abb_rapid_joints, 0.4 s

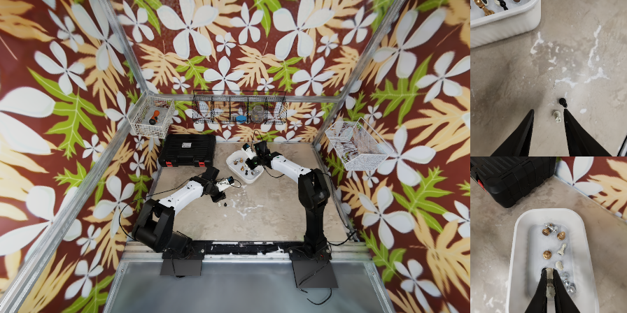R joints 27 119 93 -24 -11 -12, 470 -18 115, 46 46 -76, 69 -72 -2, 11. L joints -25 83 50 -35 17 35, 266 129 82, 20 -41 -89, -89 -45 1, 45. Camera -116 66 895, 63 -1 -78, 0 -100 1
T_ROB_R: MoveAbsJ [27.3,119.2,93.3,-24.2,-10.9,-12.1], vmax, fine, tool0;
T_ROB_R: g_MoveTo 11.4;
T_ROB_L: MoveAbsJ [-24.5,83.3,49.8,-34.6,16.8,35.1], vmax, fine, tool0;
T_ROB_L: g_MoveTo 45.3;

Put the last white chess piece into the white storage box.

T_ROB_R: MoveAbsJ [28.9,132.9,110.5,-24.2,-17.2,-17.8], vmax, fine, tool0;
T_ROB_R: g_MoveTo 0.0;
T_ROB_L: MoveAbsJ [-18.8,71.9,41.7,-40.0,19.2,41.9], vmax, fine, tool0;
T_ROB_L: g_MoveTo 45.7;
